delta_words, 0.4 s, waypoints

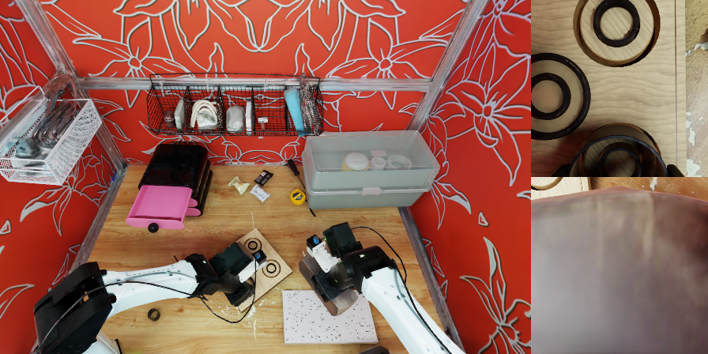R 164 753 278, -13 97 21, 85 0 53, 65. L -68 830 299, 33 91 24, 59 0 -80, 57. Camera 877, 0 75 66, 100 1 0

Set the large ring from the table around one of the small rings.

R down 1 tipaway 0 close 41 L left 1 down 7 near 3 close 6
